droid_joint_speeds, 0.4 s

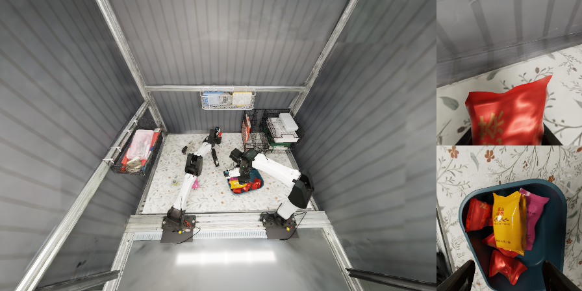R joints 44 96 84 -75 -1 -50, 217 -83 140, -1 5 -100, 100 7 0, 69. L joints -20 161 140 -13 0 1, 677 56 25, 77 -29 -56, -35 -94 1, 49. Camera -114 66 882, 63 -1 -78, -2 -100 0

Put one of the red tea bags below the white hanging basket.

[0.00, 0.00, 0.00, 0.00, 0.00, 0.00, 0.21, 0.00, 0.00, 0.00, 0.00, 0.00, 0.00, 0.56]
